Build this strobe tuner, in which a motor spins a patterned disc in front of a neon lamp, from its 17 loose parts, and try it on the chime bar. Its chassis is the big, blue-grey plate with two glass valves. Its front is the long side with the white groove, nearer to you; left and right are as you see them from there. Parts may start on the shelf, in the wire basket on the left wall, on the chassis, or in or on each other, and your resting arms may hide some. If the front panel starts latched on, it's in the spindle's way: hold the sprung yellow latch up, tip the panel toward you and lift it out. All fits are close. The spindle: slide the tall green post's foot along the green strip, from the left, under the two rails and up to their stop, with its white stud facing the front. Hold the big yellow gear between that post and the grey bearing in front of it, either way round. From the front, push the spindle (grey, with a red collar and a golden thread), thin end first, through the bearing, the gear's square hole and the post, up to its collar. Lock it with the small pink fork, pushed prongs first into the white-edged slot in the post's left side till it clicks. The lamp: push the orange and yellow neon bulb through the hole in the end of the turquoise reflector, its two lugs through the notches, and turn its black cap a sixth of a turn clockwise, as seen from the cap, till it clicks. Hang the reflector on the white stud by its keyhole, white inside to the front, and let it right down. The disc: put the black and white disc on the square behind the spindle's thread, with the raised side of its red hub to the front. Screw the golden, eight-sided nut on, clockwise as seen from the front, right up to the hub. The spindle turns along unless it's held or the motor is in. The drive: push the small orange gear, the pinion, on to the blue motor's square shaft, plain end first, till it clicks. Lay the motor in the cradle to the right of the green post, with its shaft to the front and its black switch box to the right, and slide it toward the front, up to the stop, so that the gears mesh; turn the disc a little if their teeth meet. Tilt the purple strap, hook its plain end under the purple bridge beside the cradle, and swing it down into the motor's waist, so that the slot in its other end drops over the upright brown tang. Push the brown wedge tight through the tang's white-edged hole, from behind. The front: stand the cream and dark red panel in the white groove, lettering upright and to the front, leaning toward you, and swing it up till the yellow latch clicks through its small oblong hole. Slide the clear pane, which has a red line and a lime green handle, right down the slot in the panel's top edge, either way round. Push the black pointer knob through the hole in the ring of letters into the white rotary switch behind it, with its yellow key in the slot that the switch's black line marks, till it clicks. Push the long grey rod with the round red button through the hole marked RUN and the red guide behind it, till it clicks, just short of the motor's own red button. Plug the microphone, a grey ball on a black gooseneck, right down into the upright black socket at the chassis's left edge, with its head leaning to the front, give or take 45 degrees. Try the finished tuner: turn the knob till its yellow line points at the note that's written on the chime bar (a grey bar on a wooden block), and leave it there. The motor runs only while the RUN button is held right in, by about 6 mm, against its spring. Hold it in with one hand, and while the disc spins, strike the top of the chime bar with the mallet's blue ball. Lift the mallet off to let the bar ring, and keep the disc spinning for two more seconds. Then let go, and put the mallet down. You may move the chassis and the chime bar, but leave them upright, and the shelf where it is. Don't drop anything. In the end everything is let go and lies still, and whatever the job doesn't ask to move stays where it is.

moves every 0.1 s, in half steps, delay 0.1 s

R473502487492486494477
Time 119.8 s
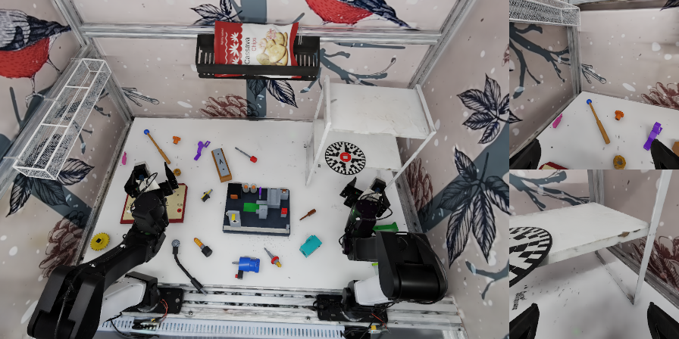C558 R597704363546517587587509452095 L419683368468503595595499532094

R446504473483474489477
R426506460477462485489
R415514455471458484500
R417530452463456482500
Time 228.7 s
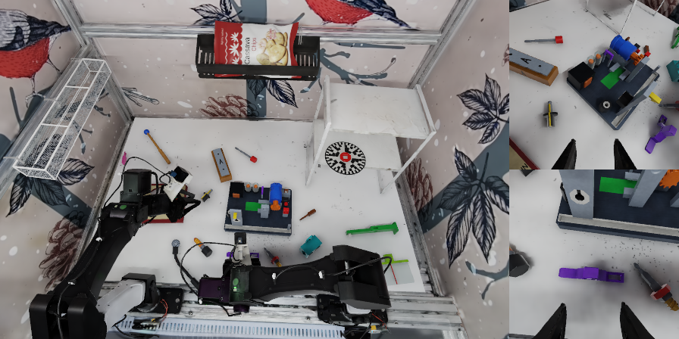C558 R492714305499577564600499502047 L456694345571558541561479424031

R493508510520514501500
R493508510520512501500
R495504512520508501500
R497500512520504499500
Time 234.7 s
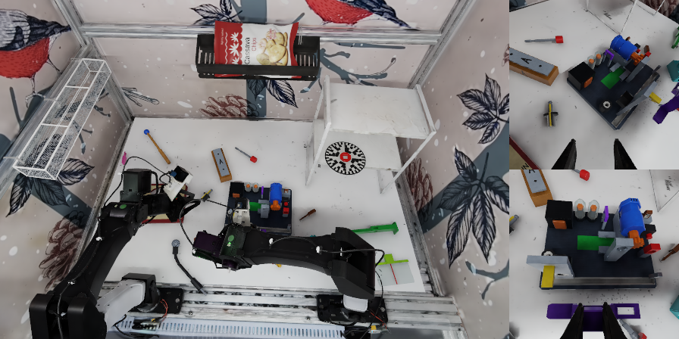C558 R498699330518571568598485490018 L456694345570558541561480424031

R543476546498492458490
R539482556500494460490
R540488566500494458490
R540486580502496456490
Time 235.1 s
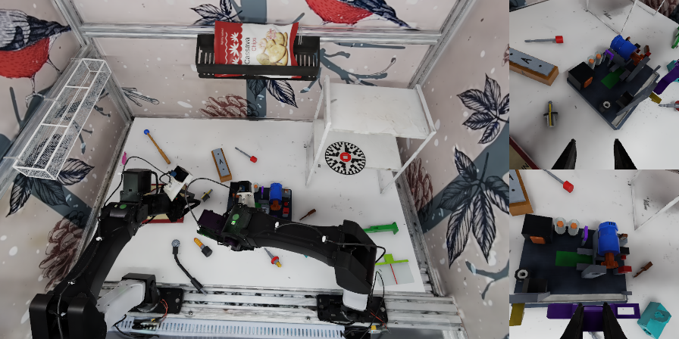C558 R504694338527570567595471492018 L456694345570558541561480424031

R534490566502496464490
R530494566502494464490
R530498572502494462490
R531500586502494460490
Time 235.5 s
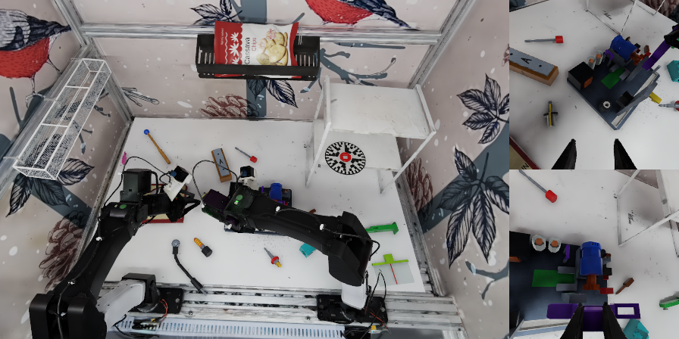C558 R509692348535566566591459492018 L456694345570558541561480424031

R526504569502496468490
R522512567504494470490
R514518567504494472490
R510524572506494472490
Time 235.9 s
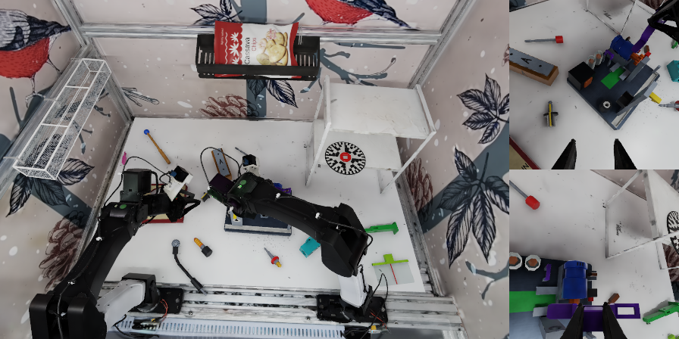C558 R514692357542563565586449493018 L456694345570558541561480424031

R510526570507498474490
R507518556507498478490
R500518540507496484490
R498520528507496488490
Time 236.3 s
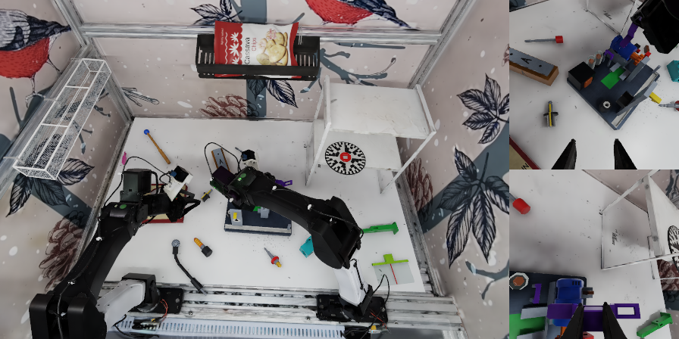C558 R516696365547559566581442494018 L456694345570558541561480424031

R499526522505498490490
R503532518503500488490
R507538518503500488490
R507540516503500486490
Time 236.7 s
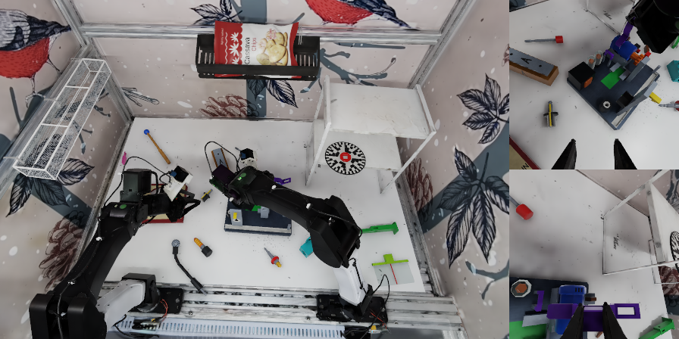C558 R515697367547558567581442494018 L456694345570558541561480424031

R509540516503500486490
R507532514503500488490
R507526512503500488490
R507522512503502490490
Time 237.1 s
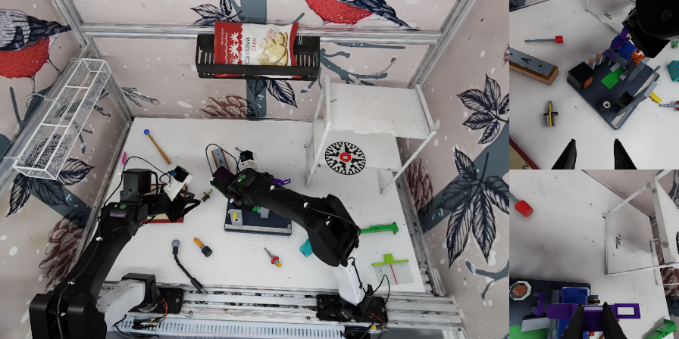C558 R515700367547558567581441494018 L456694345570558541561480424031

R507520510503502490490
R507520510503502488490
R507518510503502490490
R506516508504500492490
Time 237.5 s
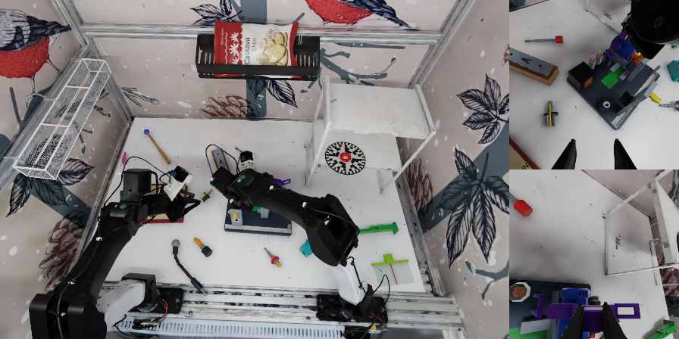C558 R515701368548556567579439494018 L456694345570558541561480424031

R506508506
R504500504
R500496502
R498496500
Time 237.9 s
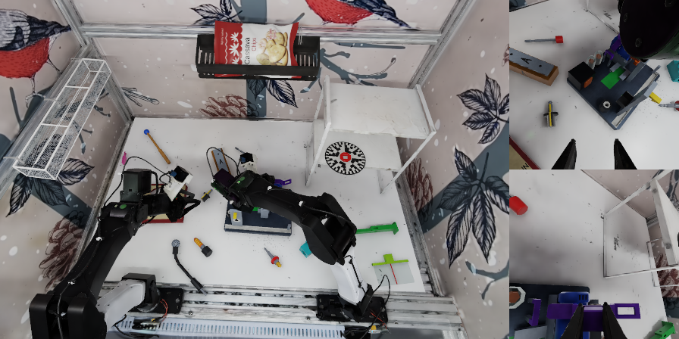C558 R516702369550554568578437493018 L456694345570558541561480424031

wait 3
R498498498498500502490
R498496498
R498498498
R496498498
R496496498
R496496498
R496496500
R498498500
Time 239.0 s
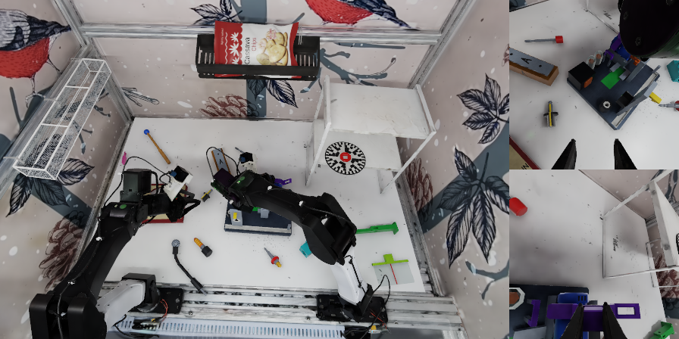C558 R516702369550554568578437493018 L456694345570558541561480424031

hold
hold
hold
hold
hold
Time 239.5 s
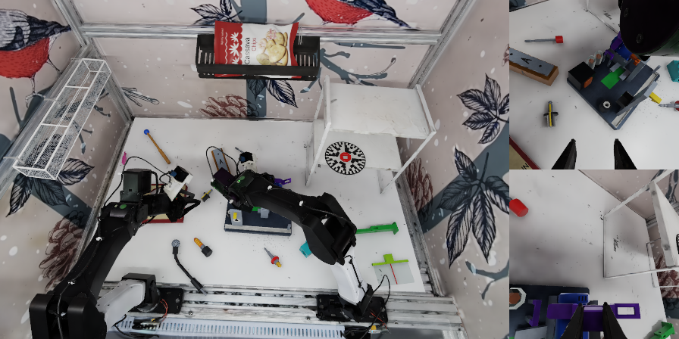C558 R516702369549554568578438493018 L456694345570558541561480424031

hold
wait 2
R498504498
R494510498
R494514498
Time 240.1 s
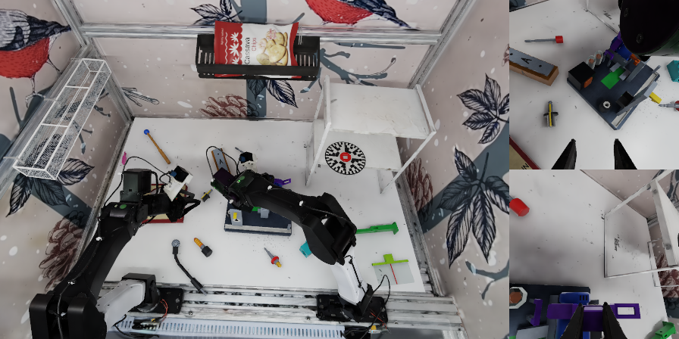C558 R516702369549555568578438493018 L456694345570558541561480424031

R496518498
R492522498
R490526499
R488530499
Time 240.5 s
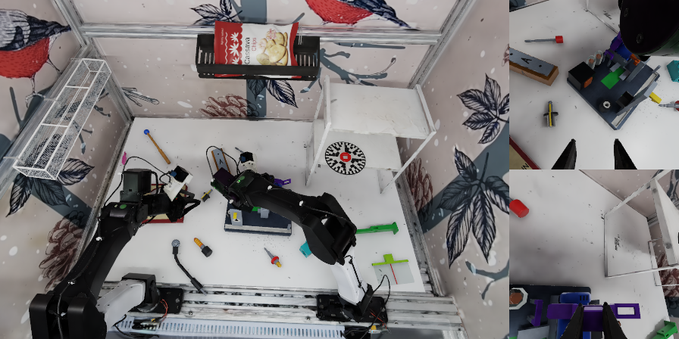C558 R516702369549555568579439492018 L456694345570558541561480424031

R484532499
R484530499
R486524499
R486516499
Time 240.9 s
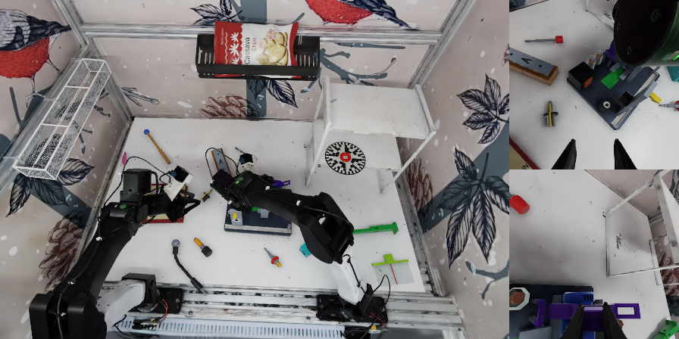C558 R515704369550555567578438492018 L456694345570558541561480424031

R488514501
R488514501
R488514501
R490514499
R492510498
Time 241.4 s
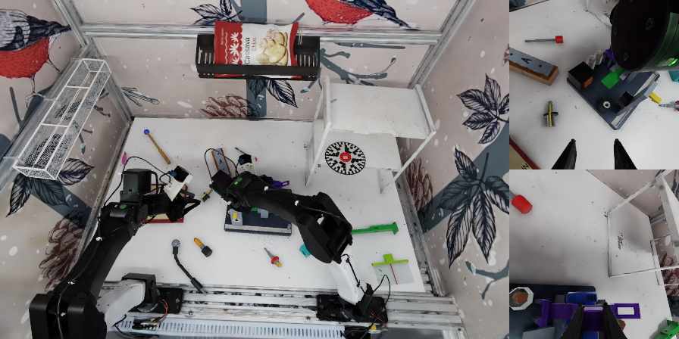C558 R514705369550555567578438492018 L456694345570558541561480424031

R498504500
hold
hold
hold
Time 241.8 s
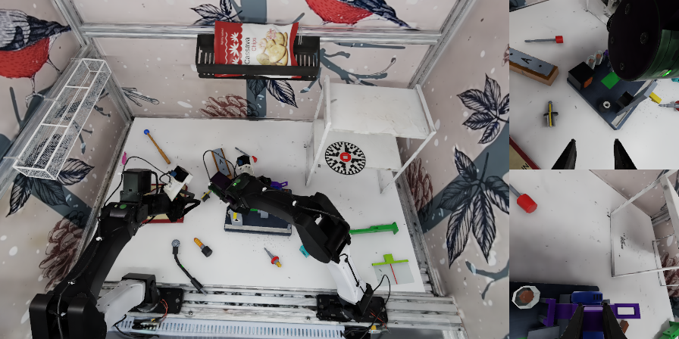C558 R513706369549555568579439493018 L456694345570558541561480424031

R500502504500500506490
R498504508503500514490
R500506506503500518490
R506502504503500522490
R508494502503498526490
R510484503504500530490
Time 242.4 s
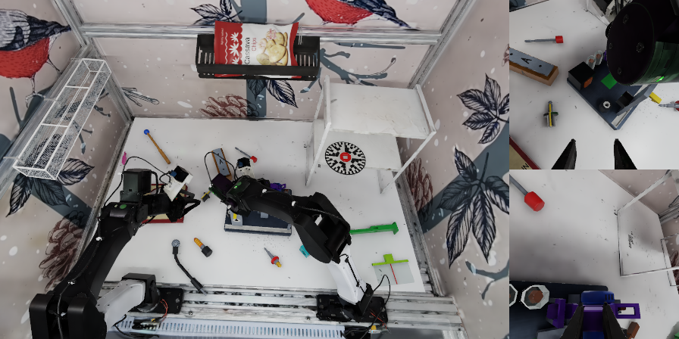C558 R512710369545557569583444493018 L456694345570558541561480424031

R512486503502500530490
R512490503502500528490
R512494501502498528490
R514496501502498528490
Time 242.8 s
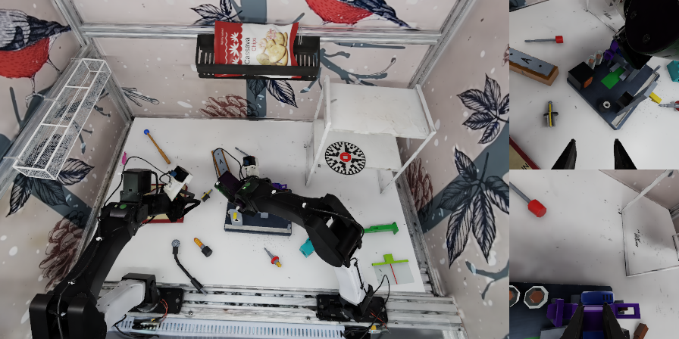C558 R514709368538561570589454492018 L456694345570558541561480424031

R514498503502498528490
R514502503500500528490
R508496504502498530490
R500488502504496534490
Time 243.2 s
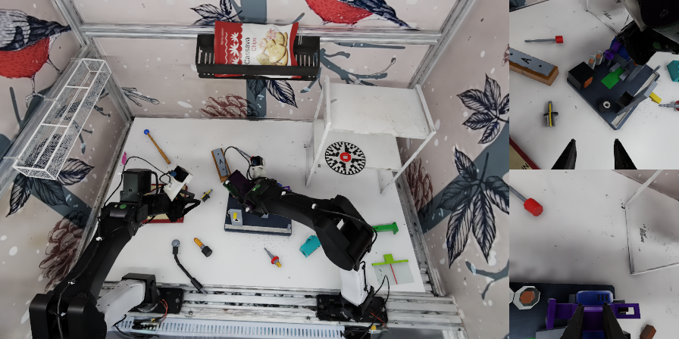C558 R517710368533565569592462491018 L456694345570558541561480424031

R498488502504496534490
R498488504504496534490
R498490504504496534490
R500492502504496534490
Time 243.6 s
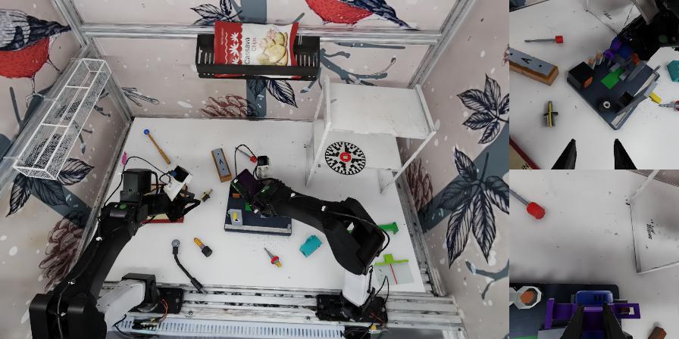C558 R518710368525567570596473491018 L456694345570558541561480424031

R498494502504498534490
R498494502506498534490
R498494502506498534490
R498496504506498536490
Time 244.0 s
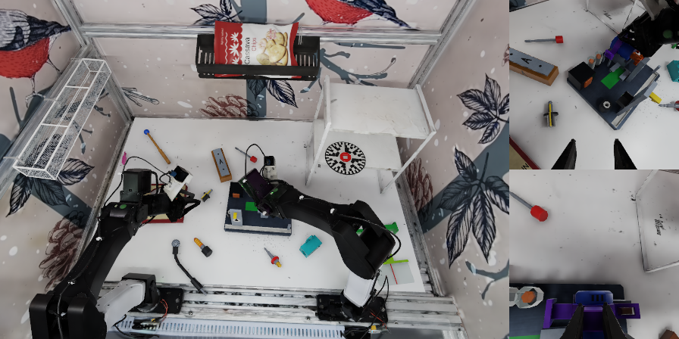C558 R520711368518569571598484491018 L456694345570558541561480424031

R498498504504498536490
R498500504504498536490
R502504502504498528490
R504504500501498522490
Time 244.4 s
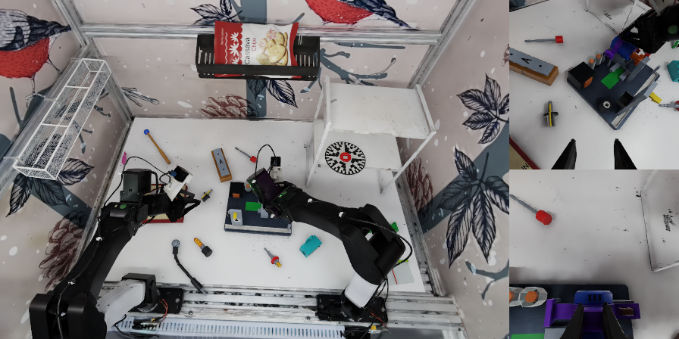C558 R521711368510569572599495491018 L456694345570558541561480424031

R506506500501500516490
R504506500499500512490
R504506500499500510490
R504506500499500510490
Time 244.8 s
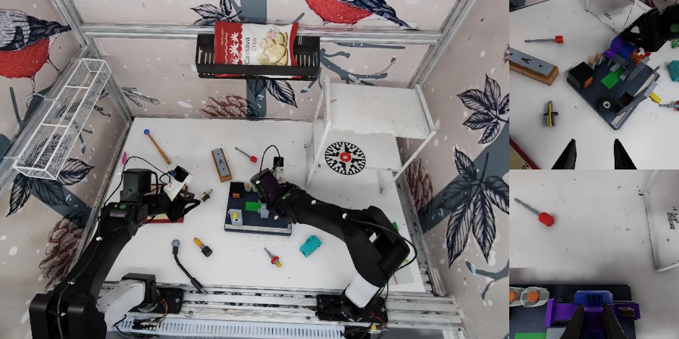C558 R521711368508569572600498491018 L456694345570558541561480424031

R504506500499500510490
R504506500499500510490
R504506500499500510490
R504506500498500508490
R502506498
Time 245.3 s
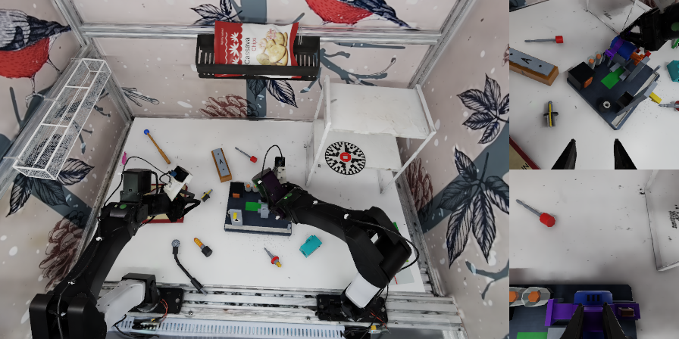C558 R521711368506569572600501491018 L456694345570558541561480424031

R502506498
R504506500
R504506500
R504506500
R504506500
R500502498
R496500498500498500490
R496500498500500500519
R498500498500500500519
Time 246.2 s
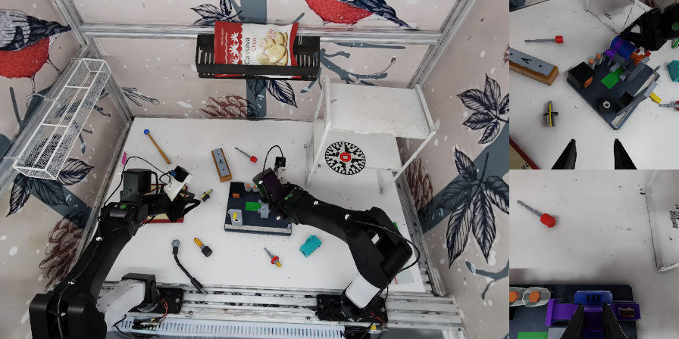C558 R521711368505569572600502492019 L456694345570558541561480424031

R496500498500498500516
R498494502
R498492504
R498490504
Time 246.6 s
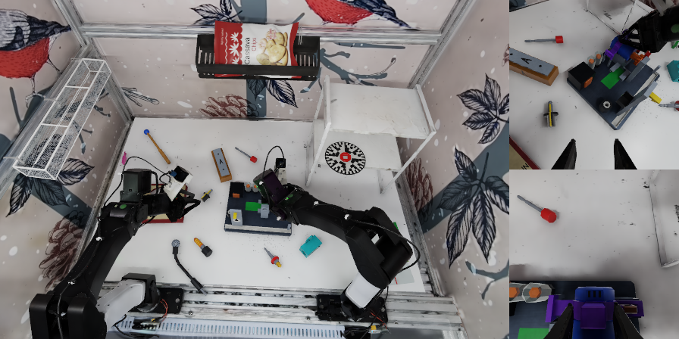C558 R521713367503571571600503492035 L456694345570558541561480424031

R499470482502502498500
R500448462
R526442457492514502500
R546438459484526507500
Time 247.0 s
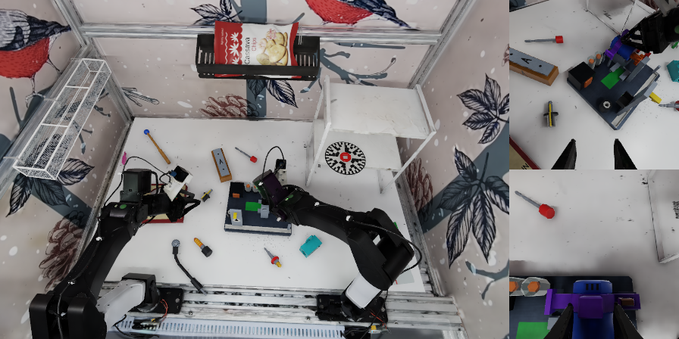C558 R521710363504572569600503491035 L456694345570558541561480424031

R564456468477536511500
R570478466469538512500
R574500460465538512500
R566504456465538512500
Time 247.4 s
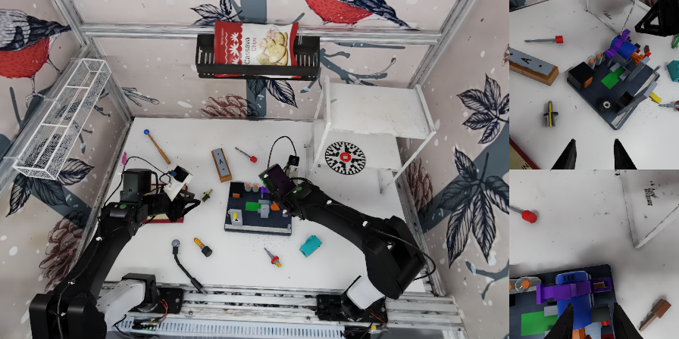C558 R531706361512580559596506473035 L456694345570558541561480424031

R560508455467538514500
R556508457467540514500
R556516457467540514500
R552522457467542514500
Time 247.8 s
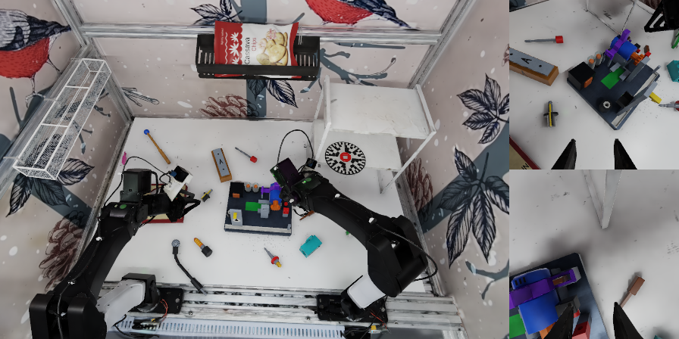C558 R540709356516589543588507452035 L456694345570558541561480424031

R546532455469538512500
R538536458470534510500
R530536460474528507500
R522528465478520503500
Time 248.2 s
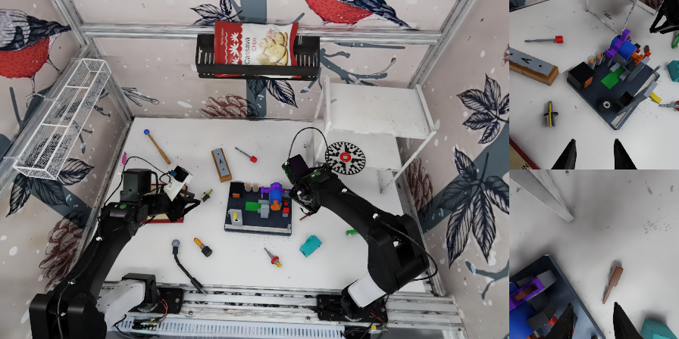C558 R547713353516594530577507436035 L456694345570558541561480424031

R516530469482512501500
R515532473484508499500
R517534475484506497500
R515530479486506497500
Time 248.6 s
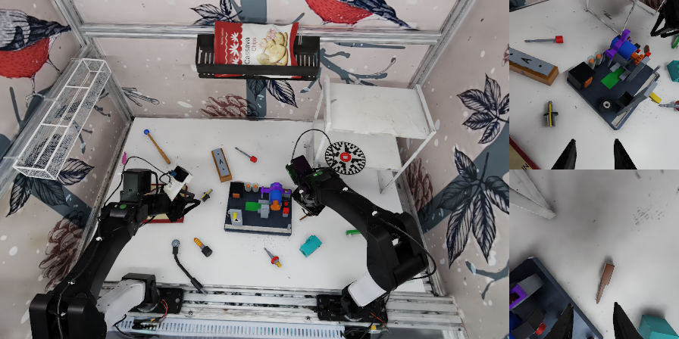C558 R549716351516596524573505432035 L456694345570558541561480424031

R511526483488506499500
R511526483490506499500
R511526483490504499500
R511522483490504497500
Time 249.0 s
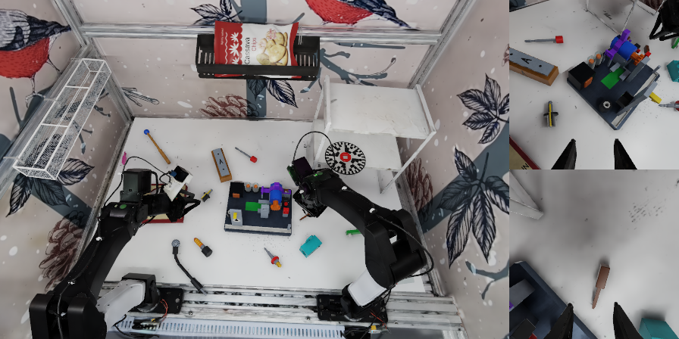C558 R550719350516596522571504430035 L456694345570558541561480424031

R507516486490502497500
R507512486492502496500
R507510486492500496500
R507508486492500496500
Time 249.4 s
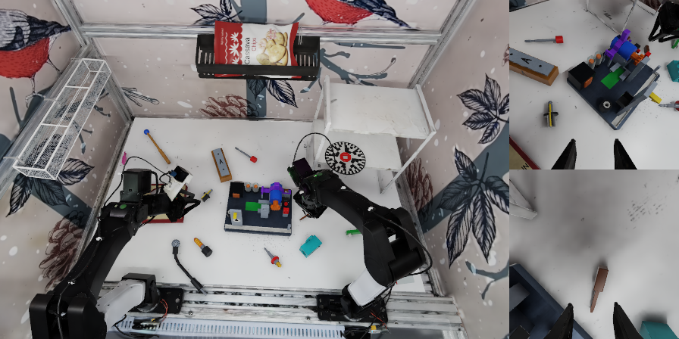C558 R550720350516596522570504429035 L456694345570558541561480424031

R507508484492500496500
R507508484492500496500
R505506486494500498500
R505504490
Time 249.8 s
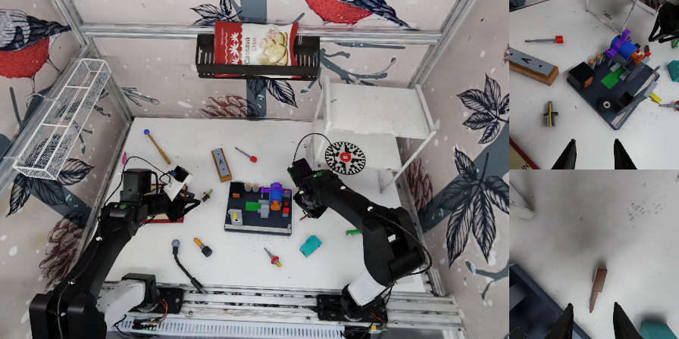C558 R550721350517596520570503429035 L456694345570558541561480424031

R504502494
hold
hold
hold
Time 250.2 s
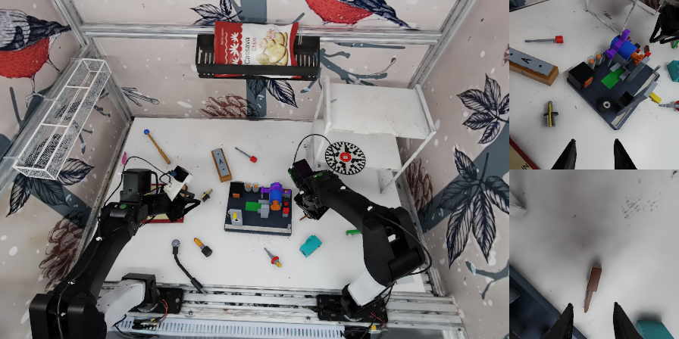C558 R551721349517597519570501428035 L456694345570558541561480424031

hold
R504526504500502496500
R509548510500504494500
R509548510500504494500
R509536516504502496500
R505518522510502499500
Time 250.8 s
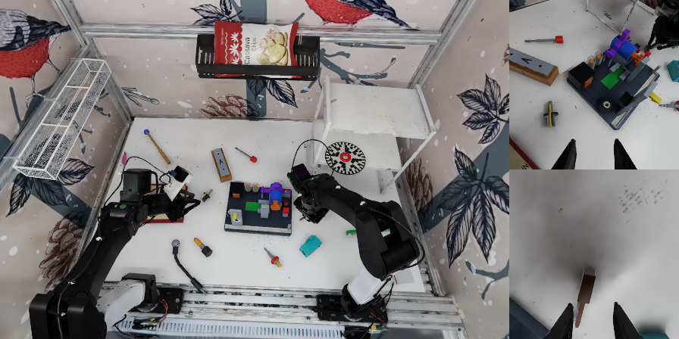C558 R552729347519597514569497428035 L456694345570558541561480424031

R505514524510502499500
R507518520508500498500
R507520518506500498500
R507518516506498498500
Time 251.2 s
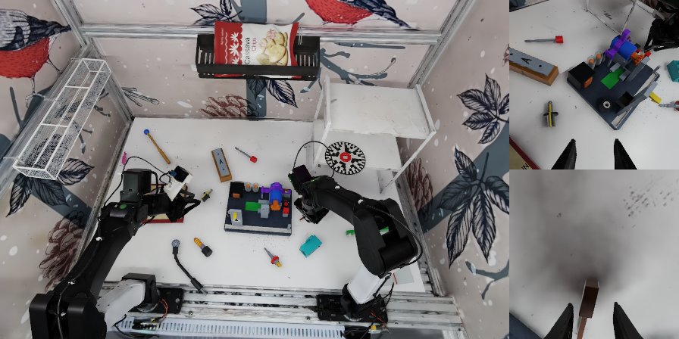C558 R553732349519597516568499427035 L456694345570558541561480424031

R505512516506498498500
R503506516506498498500
R503502514504498498493
R503502512504498496493
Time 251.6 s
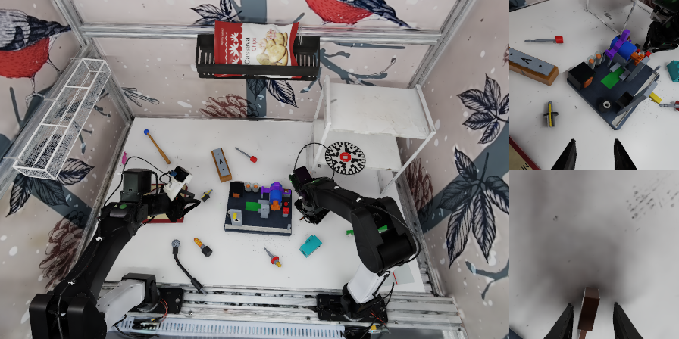C558 R553733349519597517568499427032 L456694345570558541561480424031

R503500510
R503500512
R503498510
R502498508
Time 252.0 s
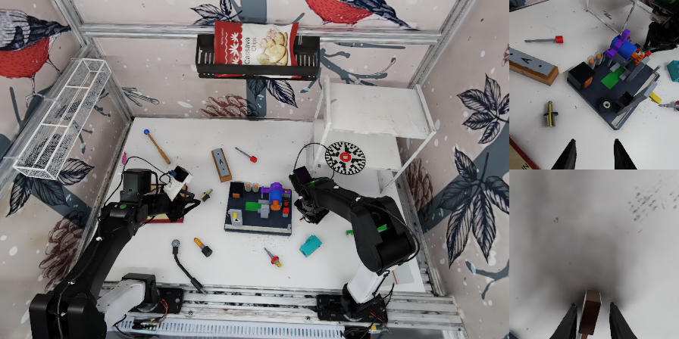C558 R553734350519597517568499427029 L456694345570558541561480424031

R500496506
R500498504
R498498504502500500471
R498498502500500500471
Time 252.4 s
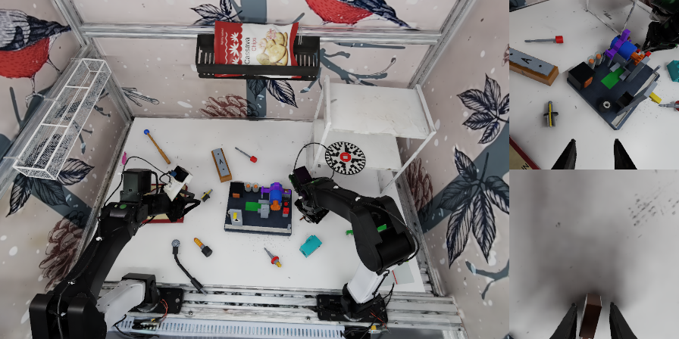C558 R554733350520596518568499427020 L456694345570558541561480424031

R498498502500500500489
R500498500500500500489
R500498500500500500489
R494478508
R489458515
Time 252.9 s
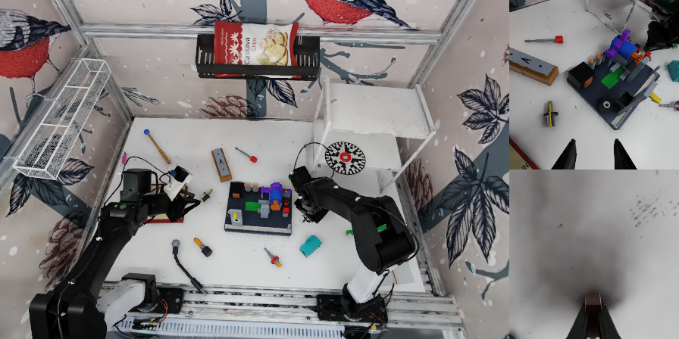C558 R553733351520596518568499427011 L456694345570558541561480424031

R489462515
R494478502
R501498488
R501502486
